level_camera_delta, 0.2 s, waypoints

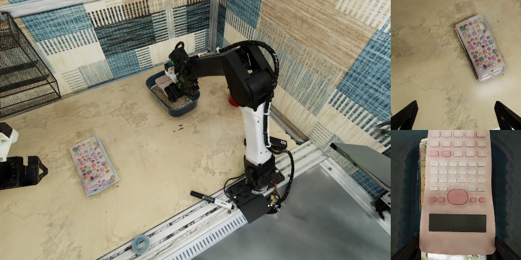R -72 646 651, -29 88 37, 79 1 61, 84. L -434 496 220, -6 91 41, 99 0 16, 94. Camera 701, 0 81 58, 100 0 0

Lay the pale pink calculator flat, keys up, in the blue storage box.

R501516496500500499460
